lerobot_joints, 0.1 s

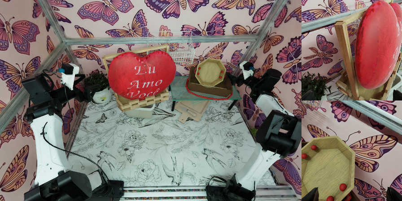R joints -21 119 96 21 -51 -30, 584 -390 299, 86 50 -2, 46 -77 45, 75. L joints 32 72 79 -29 61 26, 347 349 397, 84 -51 -18, -53 -84 -9, 89. Camera -76 55 800, 63 4 -77, 5 -100 -1
{"right_j1.pos": -20.7, "right_j2.pos": 119.4, "right_j3.pos": 95.8, "right_j4.pos": 20.7, "right_j5.pos": -50.9, "right_j6.pos": -29.5, "right_grip.pos": 82, "left_j1.pos": 31.7, "left_j2.pos": 72.0, "left_j3.pos": 78.8, "left_j4.pos": -29.4, "left_j5.pos": 60.8, "left_j6.pos": 25.9, "left_grip.pos": 99}

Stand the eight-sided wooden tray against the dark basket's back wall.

{"right_j1.pos": -20.6, "right_j2.pos": 119.9, "right_j3.pos": 96.1, "right_j4.pos": 20.2, "right_j5.pos": -50.6, "right_j6.pos": -29.4, "right_grip.pos": 83, "left_j1.pos": 31.7, "left_j2.pos": 72.0, "left_j3.pos": 78.8, "left_j4.pos": -29.4, "left_j5.pos": 60.8, "left_j6.pos": 25.9, "left_grip.pos": 100}
